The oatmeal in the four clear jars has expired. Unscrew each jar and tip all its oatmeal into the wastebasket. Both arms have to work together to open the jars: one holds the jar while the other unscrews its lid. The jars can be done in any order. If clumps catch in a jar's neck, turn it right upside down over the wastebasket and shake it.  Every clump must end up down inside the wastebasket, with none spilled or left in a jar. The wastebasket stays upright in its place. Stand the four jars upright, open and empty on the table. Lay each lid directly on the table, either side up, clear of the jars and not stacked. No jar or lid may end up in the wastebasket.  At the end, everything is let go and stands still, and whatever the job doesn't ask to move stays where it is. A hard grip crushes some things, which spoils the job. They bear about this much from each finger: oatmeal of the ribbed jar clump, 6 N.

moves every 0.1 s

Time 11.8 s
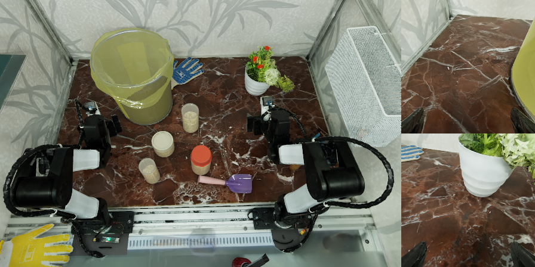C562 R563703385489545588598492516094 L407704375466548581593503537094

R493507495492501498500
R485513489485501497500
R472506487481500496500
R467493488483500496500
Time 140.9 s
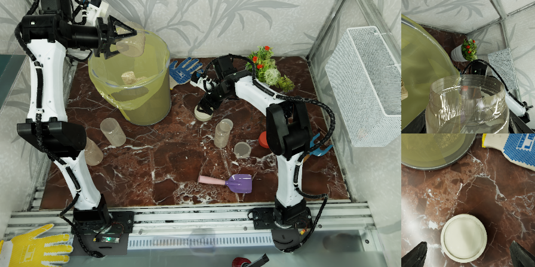C562 R508702397451584525546501589093 L456627397584542535551417477078

L546488498532518504490
L540482494528515502490
L538478491527512500490
L538479489525511499490
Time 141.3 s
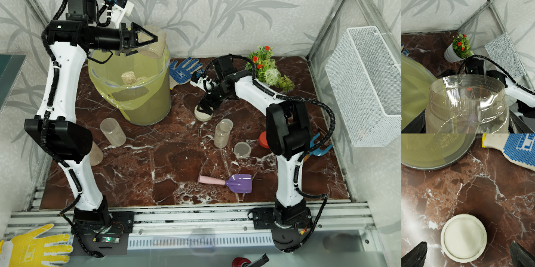C562 R508702397451584525546501589093 L470629397588539528548425455078

L540483487523511499490
L543481487524510499490
L542480486525509499490
L540480486525507498490
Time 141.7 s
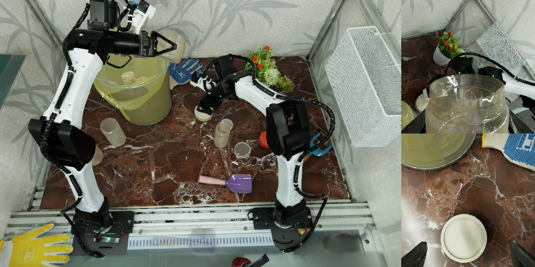C562 R508702397451584525546501589093 L484630393591535522541432439078

L538479484525506497490
L537480481525505496490
L535480479524505495490
L530486476524504494490
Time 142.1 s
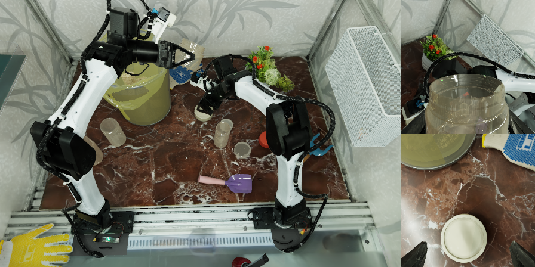C562 R508702397451584525546501589093 L498631386593531518534441426078

L525491474524504493490
L515492479520502493490
L509494479521502492490
L504497477523501491490
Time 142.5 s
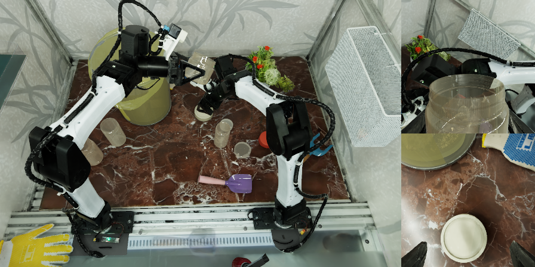C562 R508702397451584525546501589093 L504636379595527516528448419078

L501495479520501492490
L500496478521501492490
L499496478523502491490
L497500477521501492490
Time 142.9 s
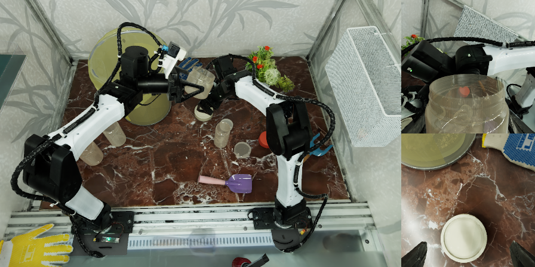C562 R508702397451584525546501589093 L504645371596521516524456414078

L496505478520502493490
L495507479519502493490
L493512477519503494490
L495505480516503494490
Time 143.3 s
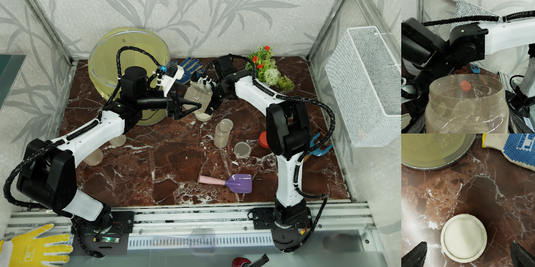C562 R508702397451584525546501589093 L502655365597518516522462410078

L495506481518504494490
L494508480520505494490
L492517477520506494490
L494508483517504494490
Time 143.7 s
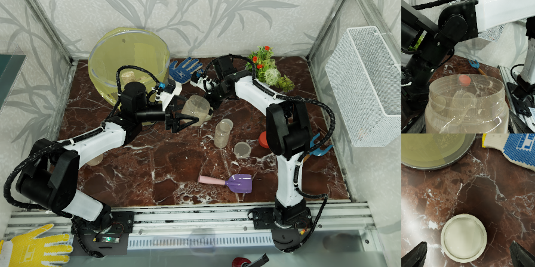C562 R508702397451584525546501589093 L501665359598516513517470406078

L493508486517504495490
L492514489517505495490
L490528487516505497490
L490527491512504498490
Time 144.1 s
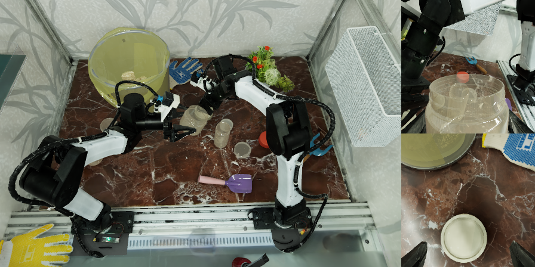C562 R508702397451584525546501589093 L499673355599513509512478403078

L488526493513504497490
L486523494516504496490
L484531493517505496490
L487522493514504497490
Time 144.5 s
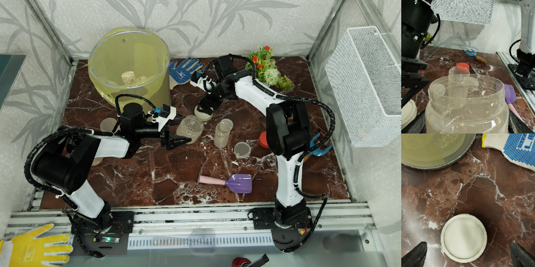C562 R508702397451584525546501589093 L496684354599513506508484402078

L489520493515503497490
L488520493515503497490
L486530492514503497490
L488524494511502498490
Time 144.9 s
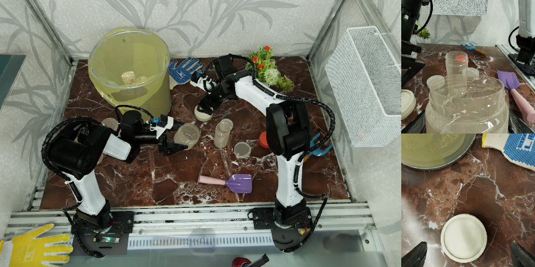C562 R508702397451584525546501589093 L493695352599512504505491401078

L492520494509501498490
L496514496508501498490
L496517497505501498490
L496518496503500499490
